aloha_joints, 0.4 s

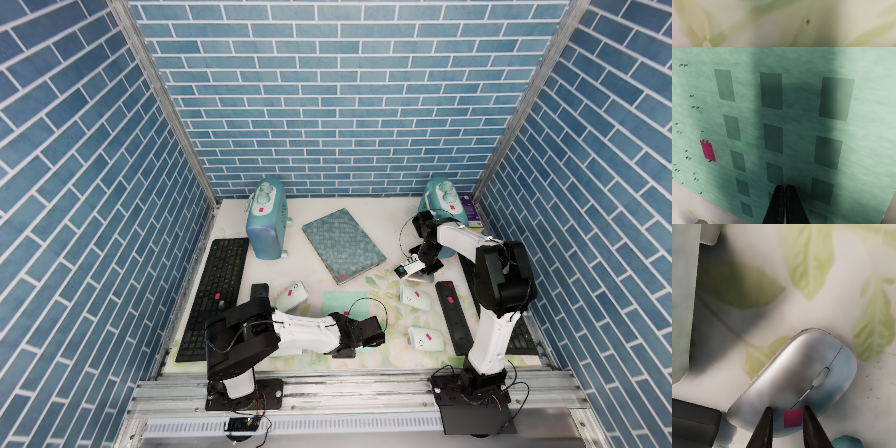R joints 11 113 79 -55 0 -106, 359 -242 39, 2 -1 -100, 89 45 2, 21. L joints -72 98 50 -32 -22 20, 154 34 15, 41 -3 -91, -91 1 -41, 0. Camera -129 64 884, 64 -1 -77, -2 -100 0
[-1.255, 1.719, 0.869, -0.551, -0.380, 0.355, 0.00, 0.186, 1.971, 1.381, -0.965, 0.008, -1.857, 0.22]

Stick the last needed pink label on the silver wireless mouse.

[-1.253, 1.736, 0.869, -0.547, -0.352, 0.352, 0.00, 0.187, 1.967, 1.409, -1.006, 0.005, -1.857, 0.22]
